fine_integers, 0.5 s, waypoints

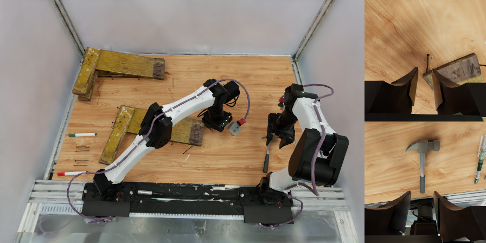R 197 -348 84, -2 1 -100, -25 -97 0, 45. L 297 -105 38, -15 -20 -97, -78 62 -1, 26. Camera -179 6 934, 48 2 -88, 3 -100 -1
19669,-34833,8397,-31122,3961,268,4490,29741,-10459,3772,12662,-26296,1675,2554

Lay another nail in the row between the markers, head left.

19673,-34832,8416,-31124,3960,251,4514,29165,-10499,-217,12577,-26262,1128,2488
